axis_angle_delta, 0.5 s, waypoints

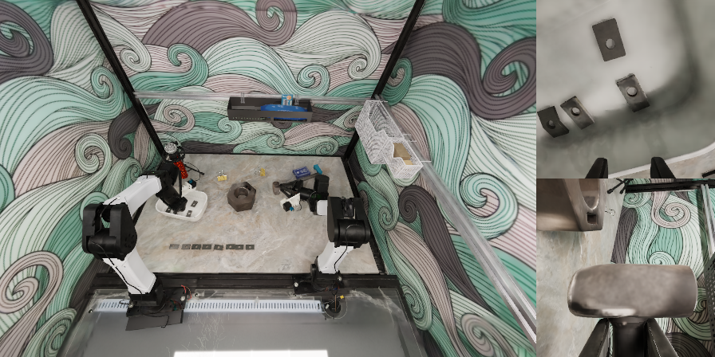R 381 -212 154, 55 81 -19, 17 12 98, 20. L 357 260 96, 11 -1 -99, -66 -75 -6, 30. Camera -146 -61 882, 62 -10 -77, -12 -99 3

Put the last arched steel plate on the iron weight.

right position: 0.0 0.0 0.0; rotation: 0.25 0.96 0.10 0.1; gripper: 0.0
left position: 4.9 7.9 0.0; rotation: 0.27 -0.06 0.96 15.6; gripper: 2.9
